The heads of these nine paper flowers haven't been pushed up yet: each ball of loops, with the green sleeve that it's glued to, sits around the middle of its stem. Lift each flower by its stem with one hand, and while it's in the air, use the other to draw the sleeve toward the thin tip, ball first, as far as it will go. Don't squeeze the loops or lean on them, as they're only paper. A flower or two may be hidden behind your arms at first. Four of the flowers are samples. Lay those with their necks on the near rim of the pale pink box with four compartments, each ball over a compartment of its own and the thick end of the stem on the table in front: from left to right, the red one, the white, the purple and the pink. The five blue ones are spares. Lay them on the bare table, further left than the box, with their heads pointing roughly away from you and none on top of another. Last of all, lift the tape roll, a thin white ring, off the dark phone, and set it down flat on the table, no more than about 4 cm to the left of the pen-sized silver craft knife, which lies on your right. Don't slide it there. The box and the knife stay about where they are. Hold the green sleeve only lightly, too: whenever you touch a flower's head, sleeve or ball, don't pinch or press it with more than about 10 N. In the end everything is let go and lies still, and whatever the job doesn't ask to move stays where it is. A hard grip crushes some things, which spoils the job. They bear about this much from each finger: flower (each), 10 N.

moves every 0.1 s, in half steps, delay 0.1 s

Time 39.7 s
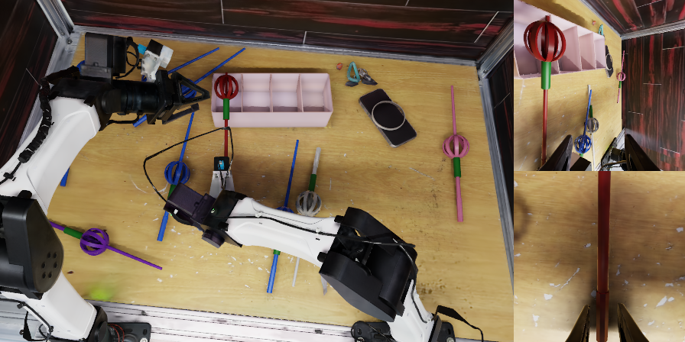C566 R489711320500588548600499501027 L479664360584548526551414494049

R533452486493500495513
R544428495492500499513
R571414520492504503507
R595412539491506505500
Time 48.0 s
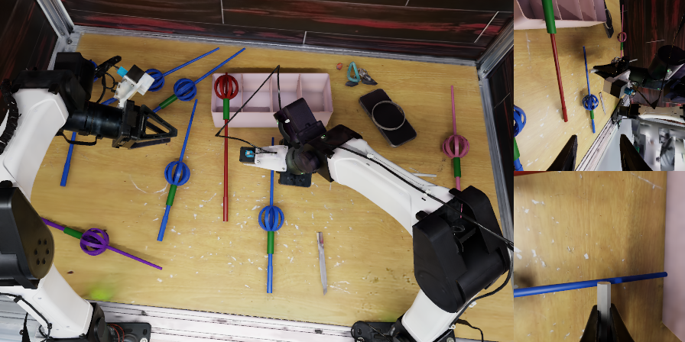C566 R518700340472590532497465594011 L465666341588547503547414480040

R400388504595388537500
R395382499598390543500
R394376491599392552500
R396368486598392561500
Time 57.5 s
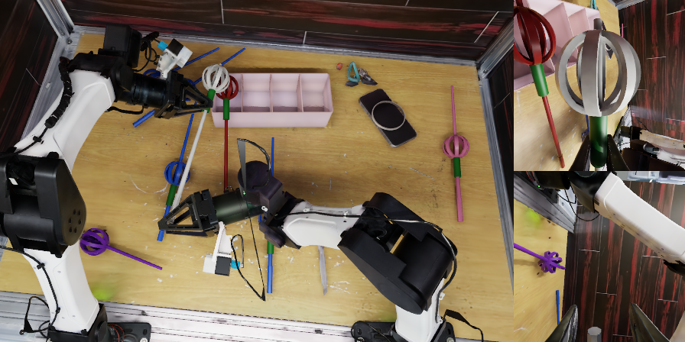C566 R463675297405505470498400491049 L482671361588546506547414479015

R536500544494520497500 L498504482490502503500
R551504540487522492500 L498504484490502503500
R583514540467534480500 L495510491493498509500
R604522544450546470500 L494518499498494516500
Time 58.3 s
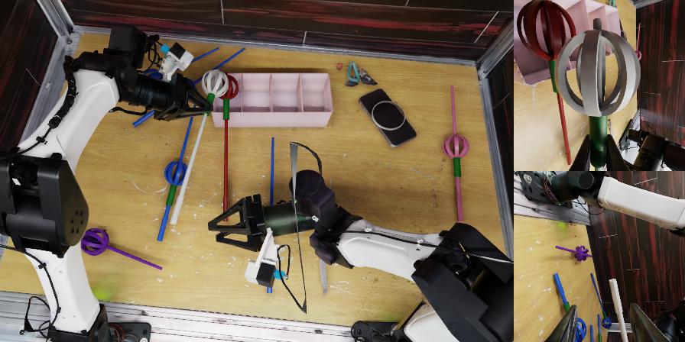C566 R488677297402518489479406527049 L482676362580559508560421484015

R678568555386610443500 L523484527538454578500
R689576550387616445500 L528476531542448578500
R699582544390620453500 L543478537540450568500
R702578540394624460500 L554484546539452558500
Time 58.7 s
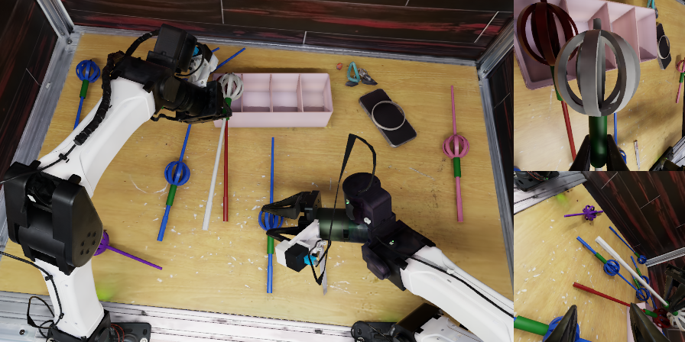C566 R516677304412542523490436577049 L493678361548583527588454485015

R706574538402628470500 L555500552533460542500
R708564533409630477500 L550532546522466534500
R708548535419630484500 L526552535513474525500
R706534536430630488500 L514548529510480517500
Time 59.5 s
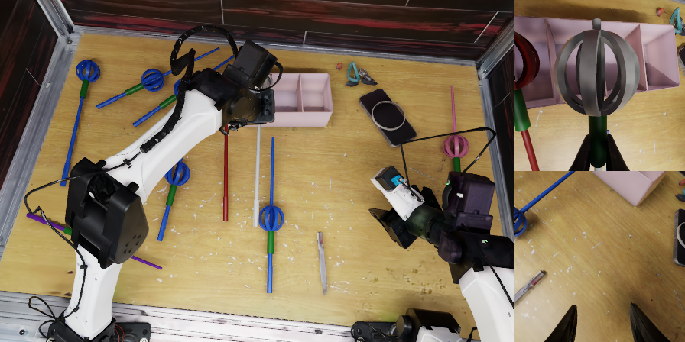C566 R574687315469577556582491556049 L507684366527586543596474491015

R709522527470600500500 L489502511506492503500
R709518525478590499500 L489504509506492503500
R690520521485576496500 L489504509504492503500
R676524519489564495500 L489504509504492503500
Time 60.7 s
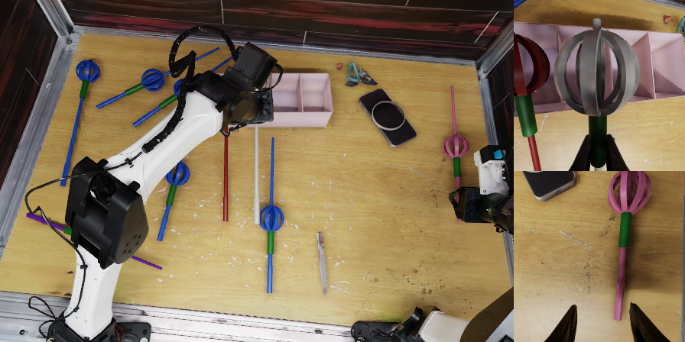C566 R616698322497586552600504499049 L506685368523586546597477494015

R541504491493516493500 L502494500
R541504491493516493500 L502494500
R535502492493514493500 L502494500
R526498495495510495500 L502494500
R514498498498504496500 L502494500
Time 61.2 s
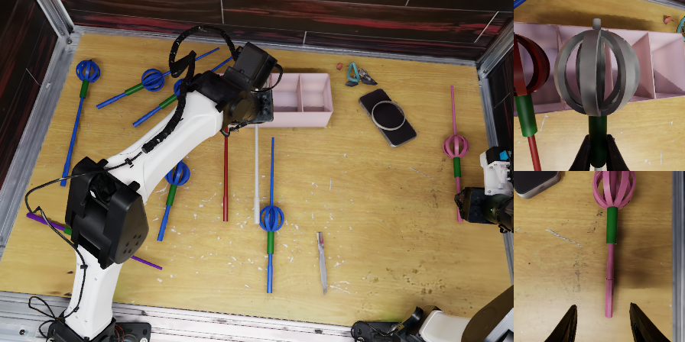C566 R620698321503587549600501493049 L506685368523586546597477494015

R506500497 L502494500
L502494500
L502494500
L502494500
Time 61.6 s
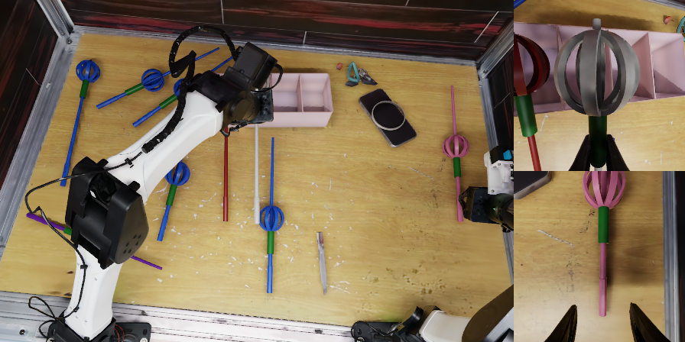C566 R622698321504587549600500492049 L506685368523586546597477494015

L502494500
R496502498 L502494500
R496502498 L502496498
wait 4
R496498498500500502490 L502496496500506500500
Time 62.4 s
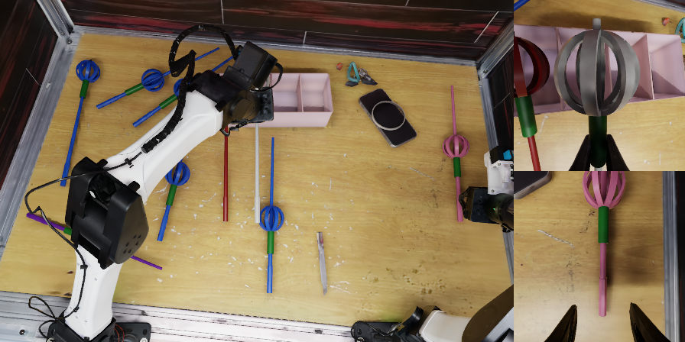C566 R622698321504587549600500492049 L506685368524585547597476494015

R496496498500500502490 L501494494500510500500
R496494500500500502495 L501486494502516500500
R498492502 L500476496502522500500
R498492504 L494476499502522500500
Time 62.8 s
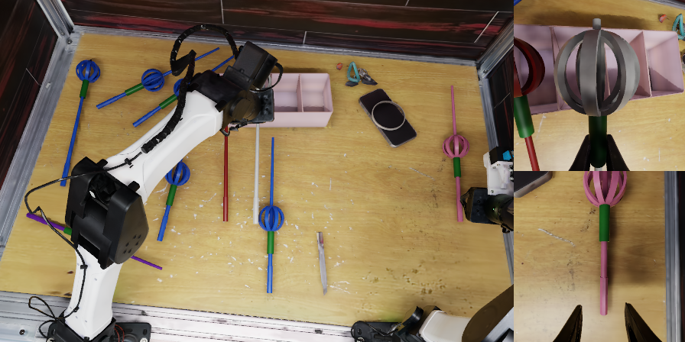C566 R621698320504588548600500492040 L507684367526585545596476489015

R501492506 L492478501502520500500
R501494506 L491490505502514500500
R500498504 L487498512502508498500
R500498504 L487504510
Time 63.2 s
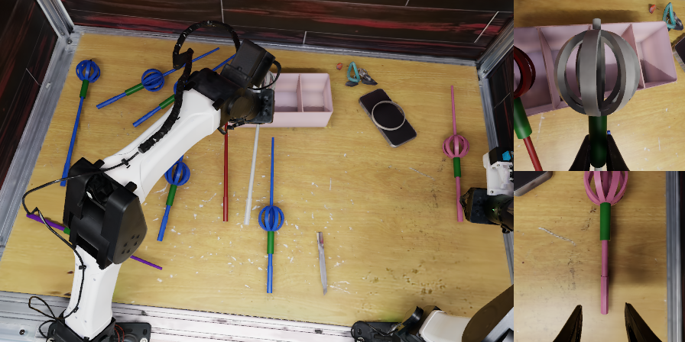C566 R621698320503588548600500492040 L507683367529586543595476482015

R500498504 L489508505502502500500
R500498504 L489508505
R500498504 L491504505
R500498504 L491498507
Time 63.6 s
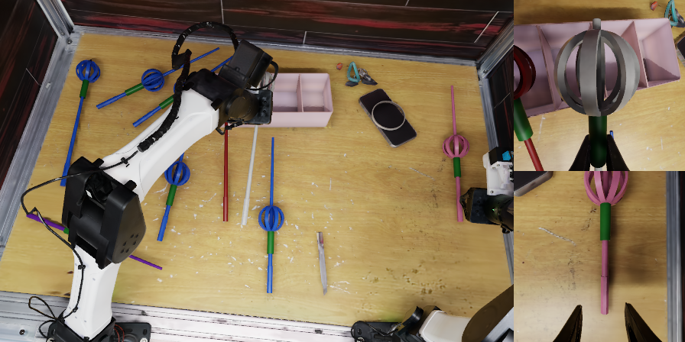C566 R621698320503588548600501492040 L507685367530586542595476481015

L491498507
L491500507
L491498505
L495498505
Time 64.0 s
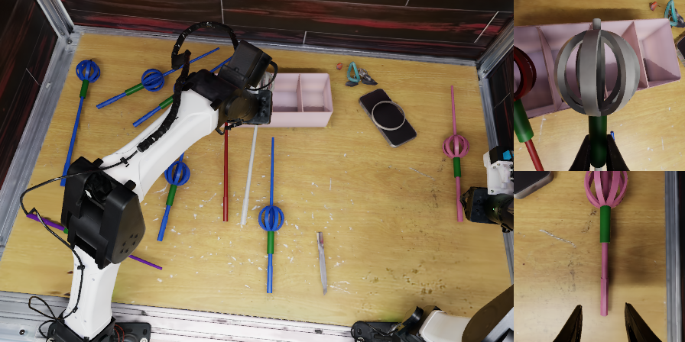C566 R621698321503587549600500492040 L506685367530586542595476481015

L496498502
hold
hold
hold
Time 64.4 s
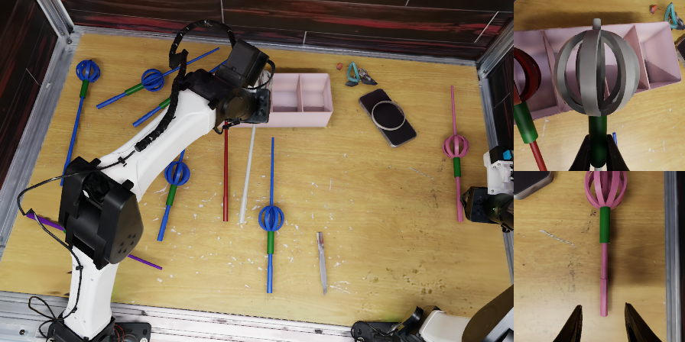C566 R621698321503587549600500492040 L506684368530585543595476481015

hold
R502506504502502498500 L502506504500500498500
R505510507504502498500 L505510507504500498500
R507524509 L505528509
R509534509503502496500 L505544507
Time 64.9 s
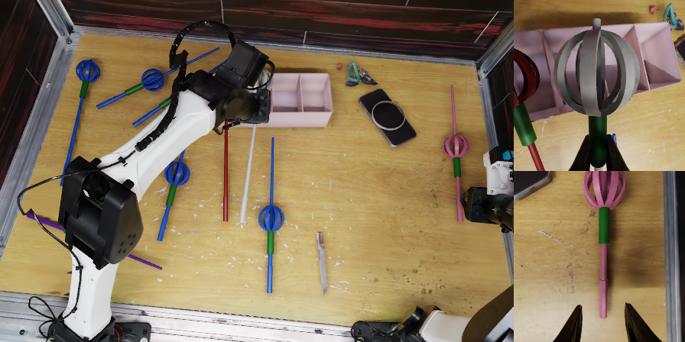C566 R622699321504587550600500492040 L506685368531585543595476480015

R507550507 L502552504
R507560505500504498500 L502556504500500500500
R507560505 L502548502
R507556505500504500500 L502536504500500500500
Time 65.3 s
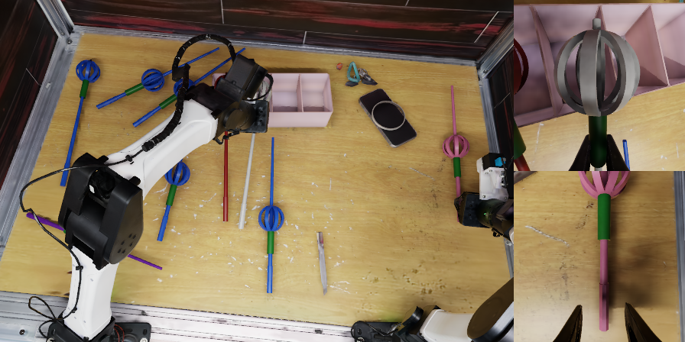C566 R622708321504587550600500491040 L506694367530585543595476481015

R506542503498504498500 L502528504
R504532502 L502520504
R504518502 L502518504
R504512500 L500518502
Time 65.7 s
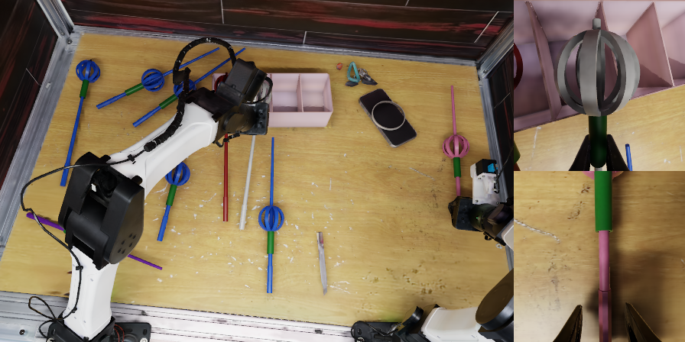C566 R622713321504587550599501490040 L506695367531585543595475480015

R502510500 L500520502
R502510500 L500520500
R502510498 L500520500
R500512496 L498520500
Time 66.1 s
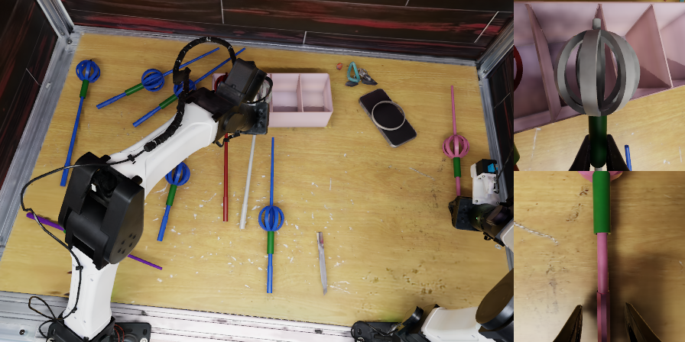C566 R622713321505586550599500490040 L506695367531584544595475480015

R500508496 L500520500
R500504498 L500518500
L500516498
L500508500
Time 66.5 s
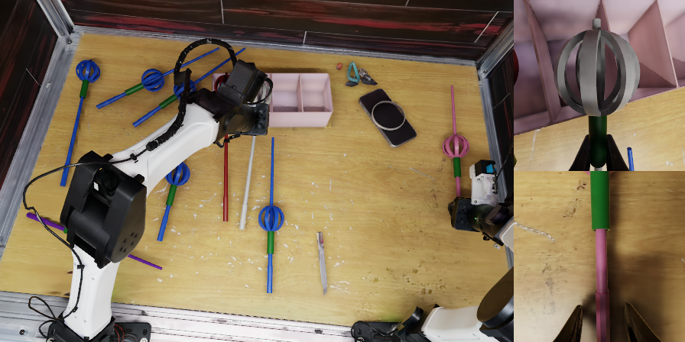C566 R622714321506587549599499489040 L506697367531585543595476480015

hold
hold
hold
R498500500500498502469 L500498500500500500516
R498500500500498502469 L500498500500500500516
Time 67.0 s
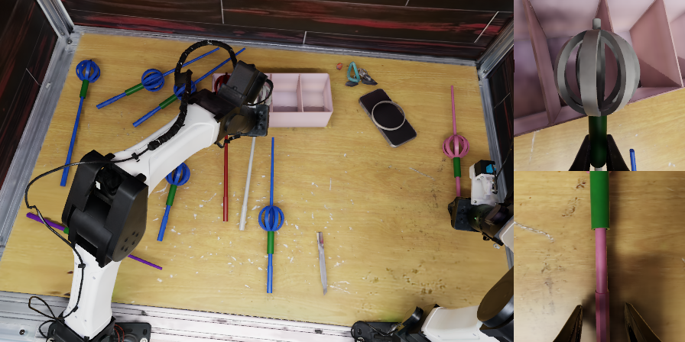C566 R622714321506587549599499489026 L506698367530585542595476481020

R498500500500498502484 L500496500500500500510
hold
hold
hold
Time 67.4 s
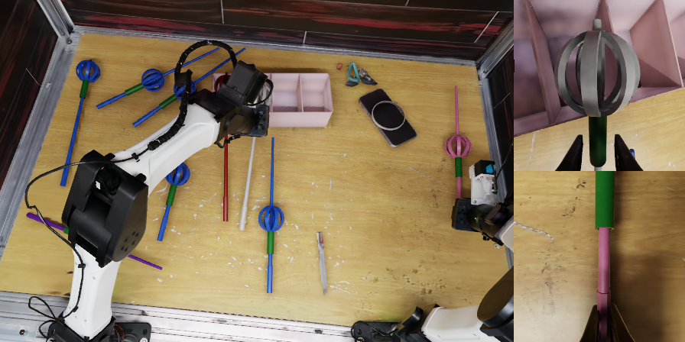C566 R622714321506587549599499489011 L506698367530585542595476481030

R496498497497500504500 L498494496
R491496491495500507500 L495492493498500502500
R487478490495500507500 L492474487498500500500
R483460490495502507500 L490456483498498498500
R463434496499502508500 L508414481504492481510
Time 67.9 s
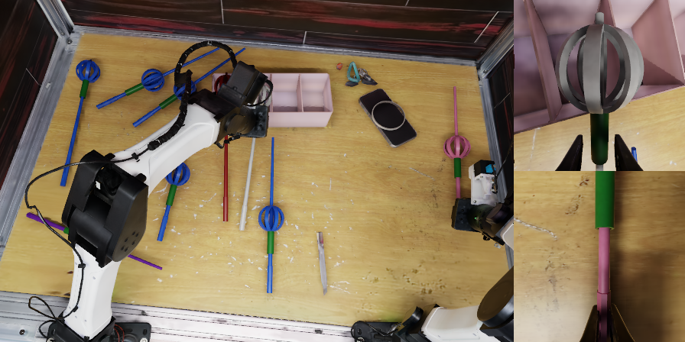C566 R621714320503588547599502489011 L505699366529586541595477481030

R446412506503500506500 L526370483510484467510
R412404521507496507500 L560328477516472436505
R386408524509492511500 L581312470518464413500
R358422523506488513500 L593338452510462398500
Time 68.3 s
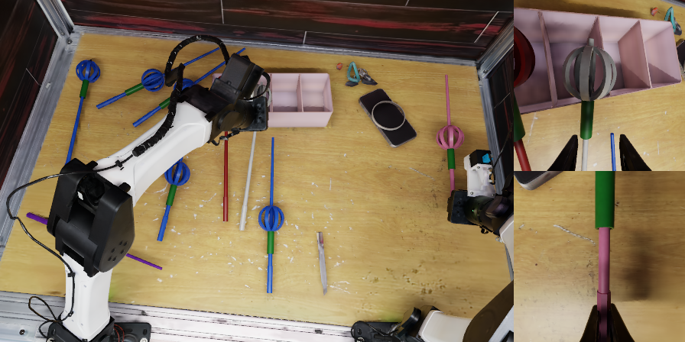C566 R608701323497587549600506496011 L508682364540578548591459490039

R346430523502484516500 L596364448501466389500
R340430525500482516500 L573404455494472402500
R342428529500484514500 L554424465492478416500
R342428529498488514500 L536434480497484438500
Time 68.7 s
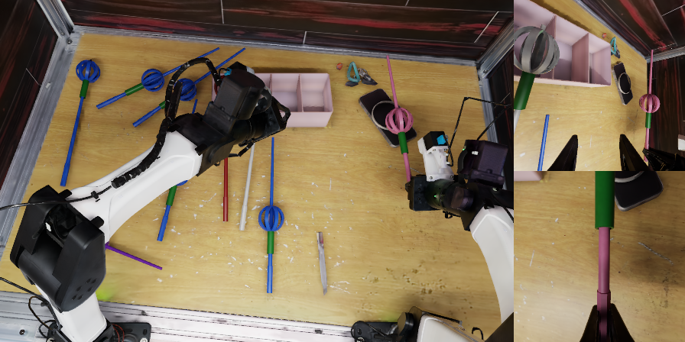C566 R583693327483586547598513511011 L518673357559560554570429503039

R342428529496488515500 L526440485501490456500
R351436530492492513500 L521440489504496469500
R358442529489494511500 L515444488507500477500
R382450526491498507500 L512450486508500483500
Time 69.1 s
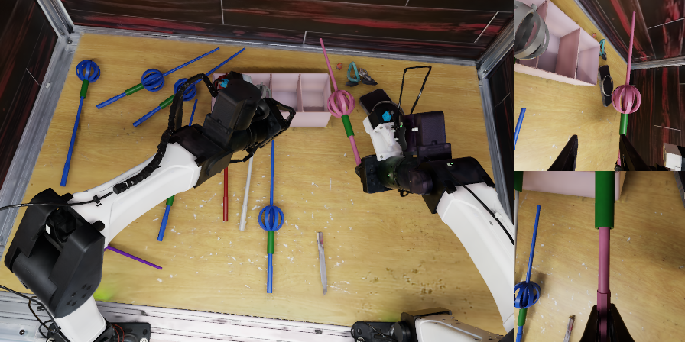C566 R555683331469586541594522526011 L521672356565552556557418510039

R404454524495500505500 L510454487506502487500
R444466519 L508456487507502489500
R469476514500506500500 L508456487507502489500
R491484511502506500500 L506462487507502491500
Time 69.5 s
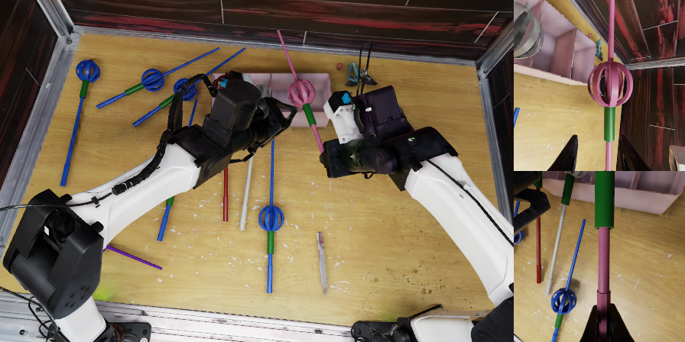C566 R538677334464586535592526530011 L521670355566549557554417510039

R499486510504506500500 L505474491505502493500
R499484510506506499500 L504494498
R499482510506504499500 L500508500
R499484510506504499500 L500512500
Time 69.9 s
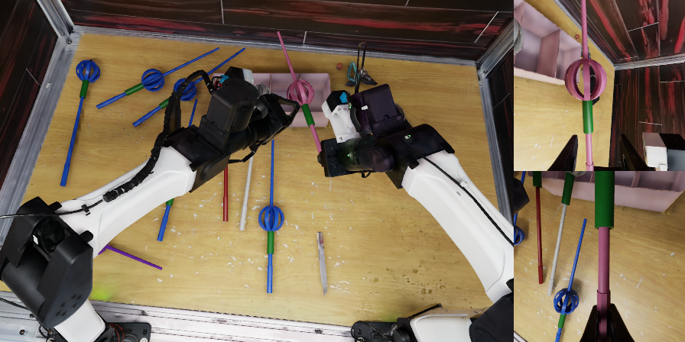C566 R538678334465587534592527528011 L522664354569544558550414506039

R499482512508504499500 L500512500
R499486510508502499500 L500510502
R501490508 L500510502
R501490506 L500510502
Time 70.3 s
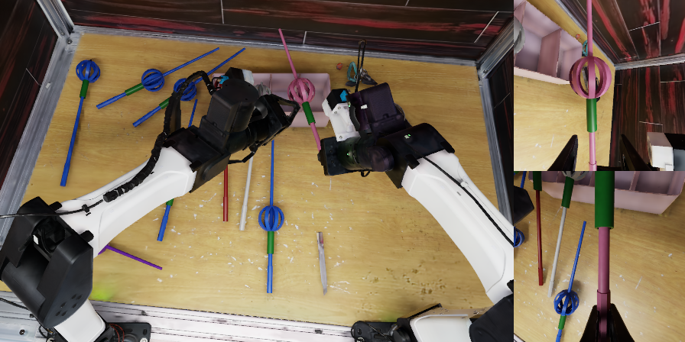C566 R538677335466587535593525527011 L522664354569544558551414506039

R499490506 L500508500
R499490506 L500508502
R498492504 L500508502
R498494502 L500508502
